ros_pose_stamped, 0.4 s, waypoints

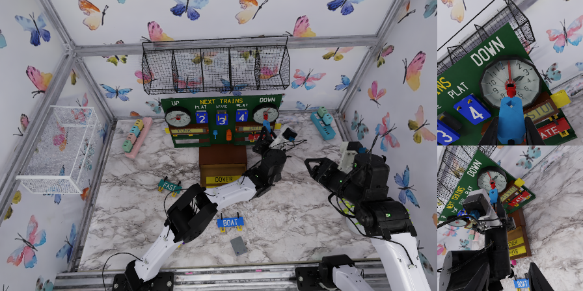R 264 -238 311, 79 33 -51, -16 -70 -70, 43. L 452 -141 241, 100 -6 1, -4 -83 -55, 26. Camera -89 36 945, 57 0 -82, -3 -100 -2
right_pose: {position: {x: 0.2639, y: -0.2383, z: 0.3112}, orientation: {x: -0.836, y: 0.236, z: -0.387, w: 0.309}}
right_gripper: {position: 0.0433}
left_pose: {position: {x: 0.4521, y: -0.1414, z: 0.2415}, orientation: {x: -0.666, y: 0.222, z: -0.687, w: 0.187}}
left_gripper: {position: 0.0256}

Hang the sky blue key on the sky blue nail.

right_pose: {position: {x: 0.2960, y: -0.2046, z: 0.3432}, orientation: {x: -0.866, y: 0.234, z: -0.303, w: 0.323}}
right_gripper: {position: 0.0446}
left_pose: {position: {x: 0.4058, y: -0.1274, z: 0.2255}, orientation: {x: -0.670, y: 0.201, z: -0.688, w: 0.195}}
left_gripper: {position: 0.0144}
